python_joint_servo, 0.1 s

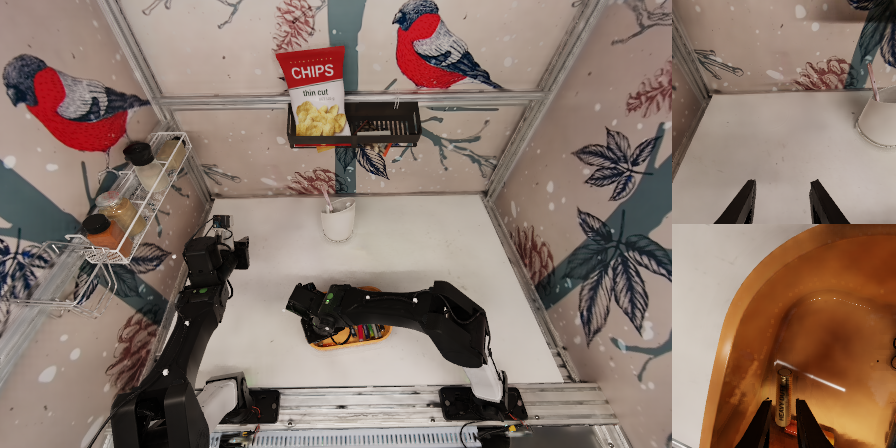R joints 69 120 88 -45 3 44, 176 108 39, 13 20 -97, 40 -91 -13, 16. L joints 9 63 37 3 12 4, 366 323 213, 92 -6 -39, -6 -100 1, 37. Camera -109 55 858, 63 0 -77, -1 -100 -1
right.servo_j([1.204, 2.091, 1.530, -0.779, 0.059, 0.771])
right.gripper.move(0.016)
left.servo_j([0.153, 1.096, 0.641, 0.056, 0.204, 0.062])
left.gripper.move(0.037)

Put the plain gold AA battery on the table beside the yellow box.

right.servo_j([1.204, 2.100, 1.521, -0.763, 0.061, 0.769])
